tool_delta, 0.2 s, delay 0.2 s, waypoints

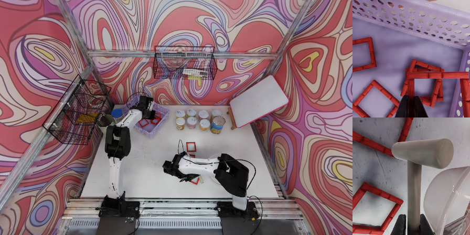R 126 834 279, 53 80 29, 76 -60 26, 12. L -179 814 676, 14 82 55, 97 -1 -24, 7. Camera 896, 0 78 63, 100 -1 0

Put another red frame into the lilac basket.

R495499509499499499488 L492494524502504500493
